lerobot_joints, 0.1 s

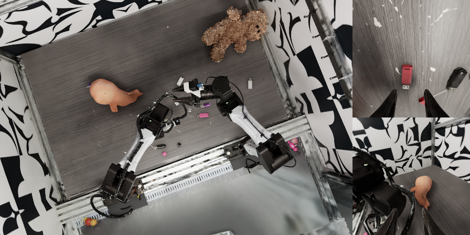R joints 14 79 42 27 -59 1, 309 -73 253, 27 96 -9, 95 -28 -15, 34. L joints -47 108 74 -56 -1 47, 222 63 40, -2 3 -100, -100 6 3, 40. Camera 172 -28 1389, 5 -1 -100, -34 -94 0
{"right_j1.pos": 14.1, "right_j2.pos": 78.9, "right_j3.pos": 42.3, "right_j4.pos": 27.4, "right_j5.pos": -59.0, "right_j6.pos": 1.0, "right_grip.pos": 38, "left_j1.pos": -46.7, "left_j2.pos": 107.7, "left_j3.pos": 73.7, "left_j4.pos": -56.0, "left_j5.pos": -0.9, "left_j6.pos": 47.0, "left_grip.pos": 45}

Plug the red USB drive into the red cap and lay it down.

{"right_j1.pos": 14.1, "right_j2.pos": 78.9, "right_j3.pos": 42.3, "right_j4.pos": 27.4, "right_j5.pos": -59.0, "right_j6.pos": 1.0, "right_grip.pos": 38, "left_j1.pos": -46.6, "left_j2.pos": 107.4, "left_j3.pos": 74.8, "left_j4.pos": -55.6, "left_j5.pos": -0.7, "left_j6.pos": 49.5, "left_grip.pos": 46}
